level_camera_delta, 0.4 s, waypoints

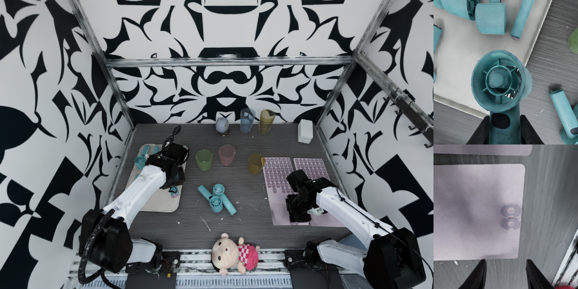R 313 822 278, -5 100 -1, 3 -1 -100, 41. L -187 748 396, -15 94 30, 95 5 31, 31. Camera 887, 0 78 62, 100 0 0

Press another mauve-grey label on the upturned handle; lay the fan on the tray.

R512537497503501496501 L429498525527527527486
